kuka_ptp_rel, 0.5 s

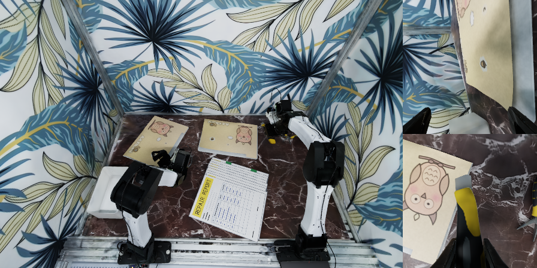R joints 2 124 106 -47 -4 -7, 520 -280 95, 40 7 -91, 17 -99 0, 33. L joints -25 105 42 14 -62 45, 386 292 69, 64 67 -37, -26 -26 -93, 92. Camera -105 79 896, 62 0 -79, -1 -100 -1

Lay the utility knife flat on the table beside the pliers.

R: PTP_REL {A1 -1.21, A2 8.11, A3 0.52, A4 8.12, A5 0.36, A6 1.43}
R: GRIP(0.0)
